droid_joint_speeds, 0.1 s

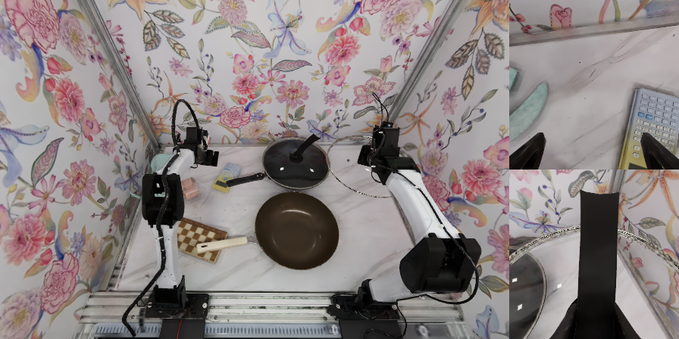R joints -2 86 80 -33 19 11, 433 -367 278, 73 -34 -60, -39 -92 5, 33. L joints -2 129 105 -31 3 4, 574 279 102, 59 -6 -81, -12 -99 -1, 94. Camera -129 43 885, 63 1 -77, 1 -100 -1

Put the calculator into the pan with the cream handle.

[0.00, 0.00, 0.00, 0.00, 0.00, 0.00, 1.00, -0.21, 0.20, 0.34, -0.39, 0.05, 0.11, 0.00]
